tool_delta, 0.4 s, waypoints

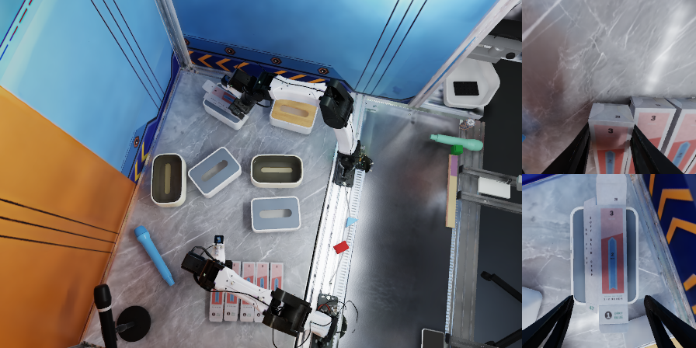R -78 1185 641, -35 90 25, 56 -1 83, 93. L -151 1256 25, -3 99 10, 100 3 -5, 48. Camera 1299, 0 96 29, 100 0 0

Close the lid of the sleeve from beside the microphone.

R499496484501507500501 L503500495503500499489
